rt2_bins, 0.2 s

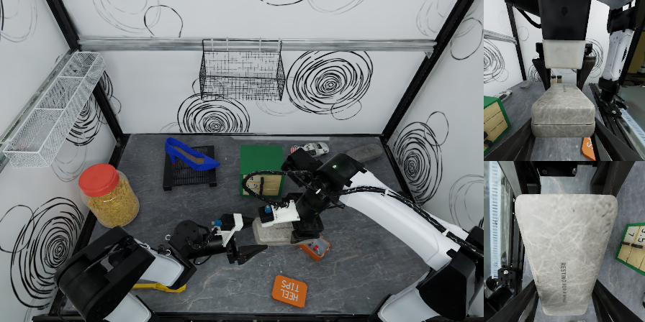R 210 -75 204, -4 27 -96, 98 17 1, 67. L 196 7 197, 17 -98 8, -99 -17 0, 69. Camera -117 58 861, 64 -1 -76, 0 -100 1

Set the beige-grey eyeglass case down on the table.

0 128 128 128 128 128 128 114 128 128 128 128 128 128 180
